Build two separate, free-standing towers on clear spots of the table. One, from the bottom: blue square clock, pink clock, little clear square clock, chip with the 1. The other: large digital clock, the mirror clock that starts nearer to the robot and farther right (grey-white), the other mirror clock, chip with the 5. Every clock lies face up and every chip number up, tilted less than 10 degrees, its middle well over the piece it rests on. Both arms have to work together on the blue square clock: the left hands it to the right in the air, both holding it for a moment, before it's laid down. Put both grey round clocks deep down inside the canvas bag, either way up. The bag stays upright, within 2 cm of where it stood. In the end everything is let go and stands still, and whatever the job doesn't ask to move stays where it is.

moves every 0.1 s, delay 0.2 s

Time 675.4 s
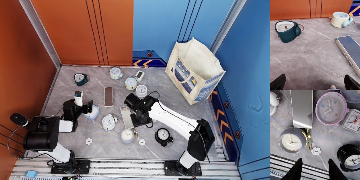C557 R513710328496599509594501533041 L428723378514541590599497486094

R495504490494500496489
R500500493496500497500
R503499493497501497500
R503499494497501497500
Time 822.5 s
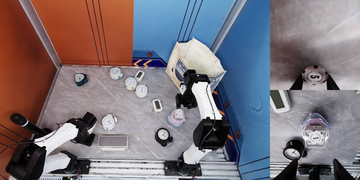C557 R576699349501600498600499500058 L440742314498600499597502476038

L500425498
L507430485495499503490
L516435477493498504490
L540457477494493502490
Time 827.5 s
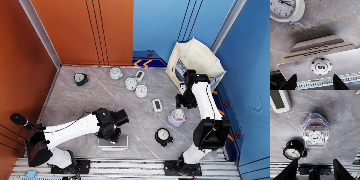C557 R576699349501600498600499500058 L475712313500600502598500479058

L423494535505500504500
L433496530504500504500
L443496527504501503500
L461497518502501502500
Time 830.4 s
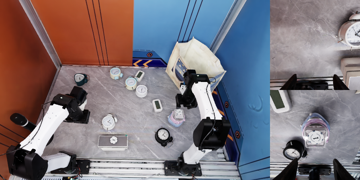C557 R576699349501600498600499500058 L437705333499599511600501494059

hold
hold
hold
hold
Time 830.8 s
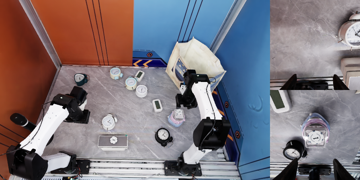C557 R576699349501600498600499500058 L437705333499599511600501494059

hold
hold
hold
hold
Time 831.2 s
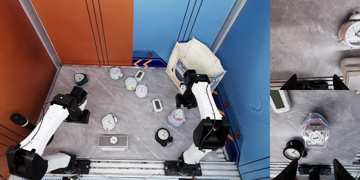C557 R576699349501600498600499500058 L437705333499599511600501494059

done
